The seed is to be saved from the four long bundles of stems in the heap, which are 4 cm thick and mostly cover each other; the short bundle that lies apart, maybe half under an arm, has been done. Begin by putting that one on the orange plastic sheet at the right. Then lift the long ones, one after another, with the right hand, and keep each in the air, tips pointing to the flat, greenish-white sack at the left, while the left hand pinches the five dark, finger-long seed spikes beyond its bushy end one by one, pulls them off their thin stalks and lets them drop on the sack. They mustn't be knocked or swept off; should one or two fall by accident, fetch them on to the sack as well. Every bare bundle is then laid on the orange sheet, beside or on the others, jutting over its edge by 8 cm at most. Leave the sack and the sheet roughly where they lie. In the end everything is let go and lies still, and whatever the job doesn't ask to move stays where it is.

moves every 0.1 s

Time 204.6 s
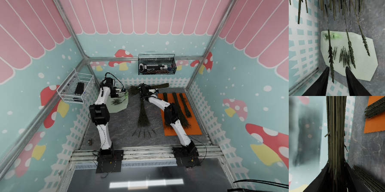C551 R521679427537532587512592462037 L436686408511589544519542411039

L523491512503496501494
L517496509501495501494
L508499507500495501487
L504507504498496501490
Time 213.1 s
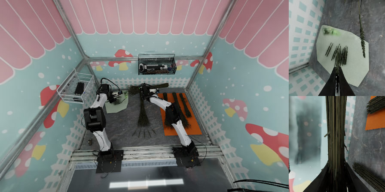C551 R520678427531534589510592462037 L431692399516584551543541420005

R501502500 L502502500
hold
hold
hold
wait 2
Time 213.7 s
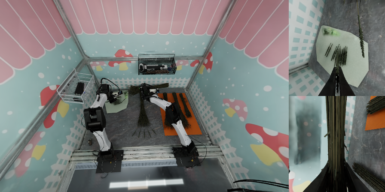C551 R520679427531534589510592462037 L431692399517584551543540419005

L500501500500499501540
L501501500500499501540
L509512494502496498540
L515521489504492495519
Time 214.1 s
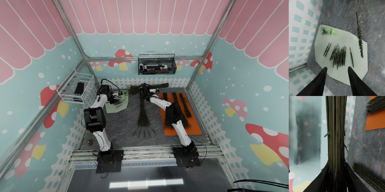C551 R520679427531534589510592462037 L432696397517585550545539419055

L519522487505490494511
L522516493509488493500
L521511499513486493500
L517509501514486494500
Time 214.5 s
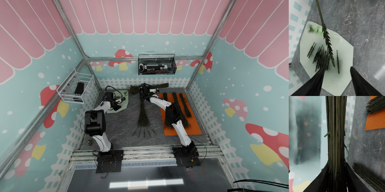C551 R520679427531534589510592462037 L440708388519584551554535423061

L524488519512489496485
L531467538511492498485
L528459543510494499479
L521466537507495500486
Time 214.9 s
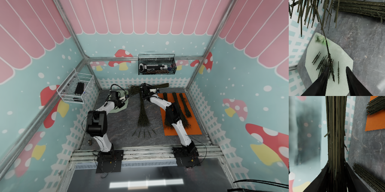C551 R521678428532533589510592462037 L451699395520577561558541429037

L507489518501494500483
L499505506497494501489
L496510502496495501471
L497507503497496501477
